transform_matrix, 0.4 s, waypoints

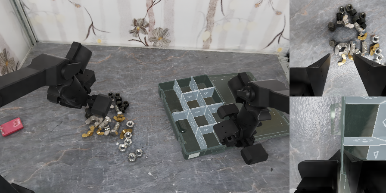R 268 -245 38, 0 0 -100, 94 33 0, 1. L 327 219 94, 27 -7 -96, -26 -97 0, 47. Camera -120 2 701, 64 5 -76, 8 -100 0
right matrix: -0.330 0.944 -0.005 0.268 0.944 0.330 0.001 -0.245 0.003 -0.004 -1.000 0.038; gripper: 0.001
left matrix: 0.926 -0.262 0.272 0.327 -0.252 -0.965 -0.073 0.219 0.282 -0.001 -0.960 0.094; gripper: 0.047

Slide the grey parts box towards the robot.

right matrix: -0.300 0.954 -0.003 0.223 0.954 0.300 0.006 -0.223 0.007 -0.001 -1.000 0.037; gripper: 0.000
left matrix: 0.941 -0.226 0.253 0.339 -0.218 -0.974 -0.061 0.227 0.260 0.002 -0.966 0.088; gripper: 0.039
